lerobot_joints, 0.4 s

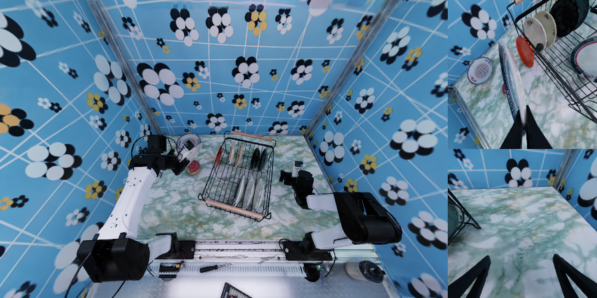R joints 0 90 20 42 7 3, 375 -323 64, 87 -13 -47, -13 -99 2, 93. L joints 2 75 71 -51 24 45, 332 250 240, 53 -39 -75, -72 -67 -16, 6. Camera -47 67 798, 64 1 -77, 1 -100 0
{"right_j1.pos": 0.5, "right_j2.pos": 90.0, "right_j3.pos": 20.3, "right_j4.pos": 41.8, "right_j5.pos": 7.4, "right_j6.pos": 3.0, "right_grip.pos": 100, "left_j1.pos": 2.3, "left_j2.pos": 75.0, "left_j3.pos": 71.5, "left_j4.pos": -51.3, "left_j5.pos": 24.2, "left_j6.pos": 45.2, "left_grip.pos": 6}

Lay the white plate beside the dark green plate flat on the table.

{"right_j1.pos": 0.5, "right_j2.pos": 90.0, "right_j3.pos": 20.3, "right_j4.pos": 41.8, "right_j5.pos": 7.4, "right_j6.pos": 3.0, "right_grip.pos": 100, "left_j1.pos": 8.8, "left_j2.pos": 73.9, "left_j3.pos": 60.7, "left_j4.pos": -29.7, "left_j5.pos": 21.8, "left_j6.pos": 63.3, "left_grip.pos": 0}
